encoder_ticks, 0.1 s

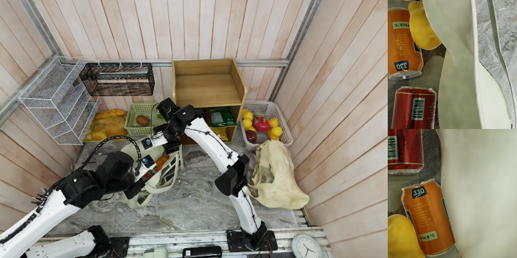R joints 42 126 142 -80 -19 -78, 332 67 241, 8 52 -85, 81 46 36, 79. L joints -46 57 64 -60 -1 10, 185 121 227, 43 -41 -81, -79 -60 -12, 4. Camera -119 -55 879, 64 -3 -77, -4 -100 0
2528,3482,3664,1139,1834,1160,79,1530,2701,2778,1363,2033,2160,4

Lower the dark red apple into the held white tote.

2477,3325,3532,1241,1794,1248,79,1523,2706,2780,1351,2022,2159,0
